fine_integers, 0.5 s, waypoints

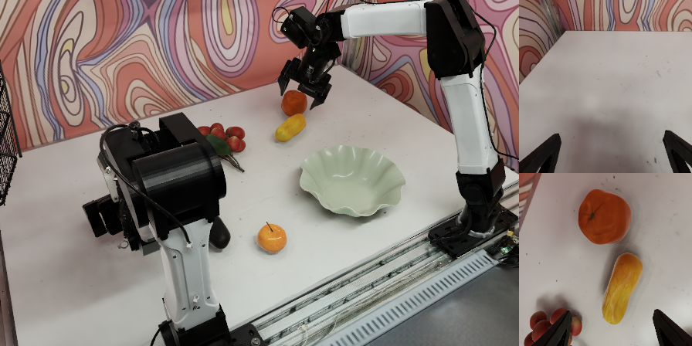R 473 -170 114, 41 2 -91, -71 -62 -33, 78. L 375 330 70, 89 18 -42, 19 -98 -3, 95. Camera -301 385 659, 66 -38 -64, -50 -87 1
47297,-17028,11362,-26064,12500,-5512,7811,37467,32981,7017,-25361,-2177,-16155,9520

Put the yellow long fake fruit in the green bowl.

46114,-16062,10273,-26217,15701,-3372,7752,37471,32980,7025,-25359,-2177,-16160,9520
